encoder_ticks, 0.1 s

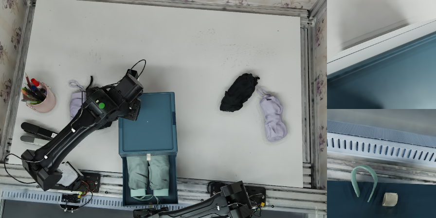R joints 112 102 95 -86 12 -76, -91 -3 164, 22 3 -97, -16 99 -1, 57. L joints -41 87 92 -77 0 -29, 239 94 236, 26 -21 -94, -23 -96 15, 4. Camera -83 -37 1455, 26 2 -97, 8 -100 0
3328,3212,3133,1066,2184,1180,57,1577,3033,3099,1175,2047,1716,4

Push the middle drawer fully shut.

3341,3249,3064,1144,2244,1232,56,1577,3053,3076,1182,2049,1716,3
